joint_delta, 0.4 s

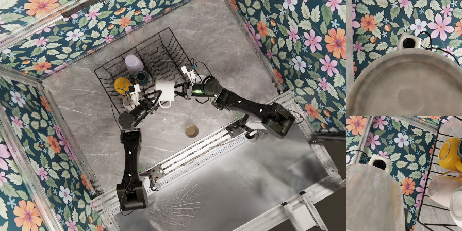R joints 30 80 37 39 -29 68, 324 -32 241, 52 85 -6, 26 -23 -94, 6. L joints -21 86 48 38 55 -92, 322 29 272, 22 -97 -3, 5 -2 100, 92. Camera 170 44 1216, 5 -2 -100, -48 -87 0

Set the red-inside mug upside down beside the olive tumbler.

R499501499509488499494 L461534536515449496500
